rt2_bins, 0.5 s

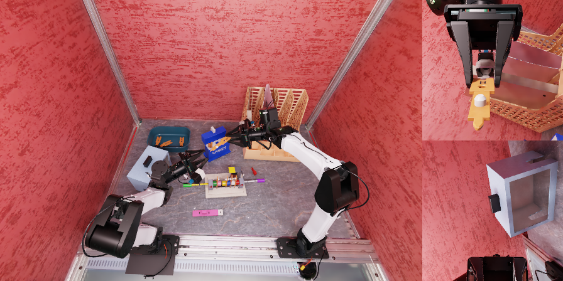R 373 5 272, 9 93 -36, -27 -33 -91, 25. L 290 112 250, 51 -85 13, -28 -31 -91, 40. Camera -135 86 872, 63 0 -77, 2 -100 2

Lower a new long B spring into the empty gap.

0 128 128 128 128 127 128 200 129 127 129 128 128 128 140
